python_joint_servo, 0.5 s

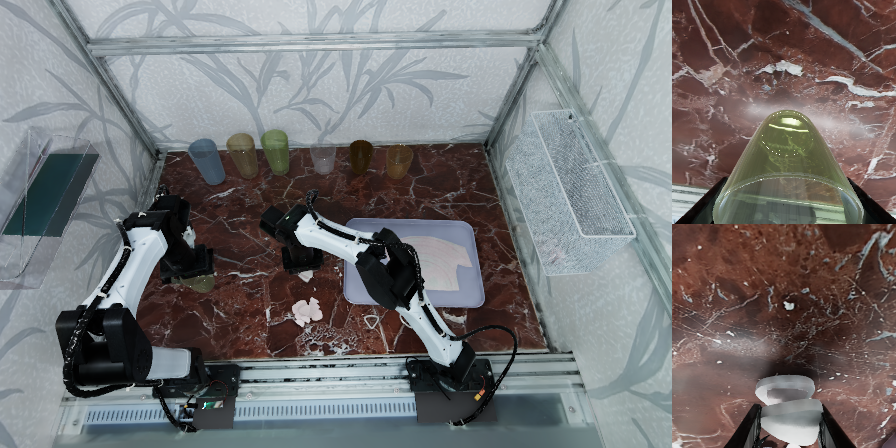R joints 52 134 112 -68 0 43, 278 49 34, -1 -1 -100, 16 -99 1, 37. L joints 2 80 62 -71 0 -11, 228 311 122, -1 0 -100, 22 -98 0, 72. Camera -132 -36 963, 51 0 -86, -2 -100 -1
right.servo_j([0.911, 2.332, 1.949, -1.193, -0.001, 0.742])
right.gripper.move(0.037)
left.servo_j([0.032, 1.403, 1.082, -1.240, -0.002, -0.192])
left.gripper.move(0.072)

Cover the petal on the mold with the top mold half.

right.servo_j([0.917, 2.341, 1.927, -1.160, 0.001, 0.759])
right.gripper.move(0.024)
left.gripper.move(0.052)
